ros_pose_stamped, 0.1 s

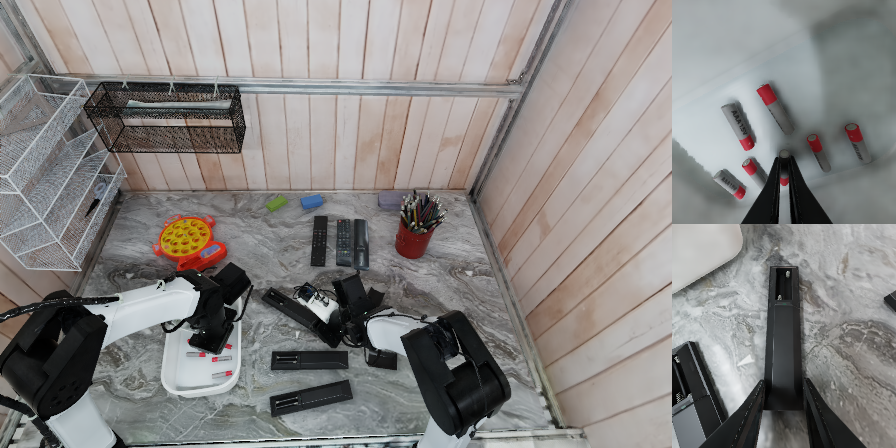R 314 -72 22, 33 55 -77, 86 -51 0, 40. L 256 155 18, 1 7 -100, 97 -25 0, 9. Camera -86 -97 879, 64 -1 -77, 2 -100 3
right_pose: {position: {x: 0.3138, y: -0.0720, z: 0.0222}, orientation: {x: -0.816, y: -0.465, z: -0.298, w: 0.170}}
right_gripper: {position: 0.0402}
left_pose: {position: {x: 0.2562, y: 0.1553, z: 0.0183}, orientation: {x: -0.791, y: -0.611, z: -0.026, w: 0.022}}
left_gripper: {position: 0.0092}

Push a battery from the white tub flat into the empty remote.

right_gripper: {position: 0.0276}
left_pose: {position: {x: 0.2569, y: 0.1555, z: 0.0290}, orientation: {x: -0.791, y: -0.611, z: -0.026, w: 0.021}}
left_gripper: {position: 0.0000}
